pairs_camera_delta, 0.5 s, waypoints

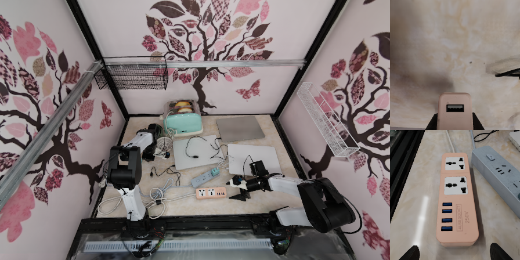R 181 315 817, -85 38 37, -5 -75 66, 71. L -277 167 938, -30 57 76, -1 80 -60, 26. Camera 877, -1 -64 -77

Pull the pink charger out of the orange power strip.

R: position x=-2 y=-5 z=+1 rotation rx=+0.8 ry=-0.4 rz=+0.6 grip=+1 | L: position x=-5 y=+15 z=+7 rotation rx=-2.6 ry=-3.5 rz=+2.9 grip=-26
